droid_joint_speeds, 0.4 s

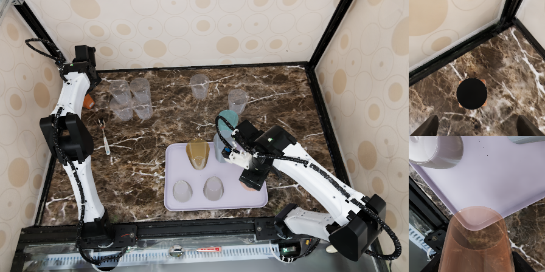R joints 38 70 63 -83 0 -20, 145 -193 169, 0 1 -100, 84 -54 -1, 65. L joints 6 136 126 -53 -30 -44, 552 435 138, 35 53 -77, 83 -55 -1, 76. Camera -101 -38 942, 46 -1 -89, -4 -100 -1

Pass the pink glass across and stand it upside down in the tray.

[0.01, 0.04, -0.54, 0.56, 0.03, 0.01, 0.75, 0.08, 0.09, -0.26, 0.36, 0.03, 0.06, 0.18]
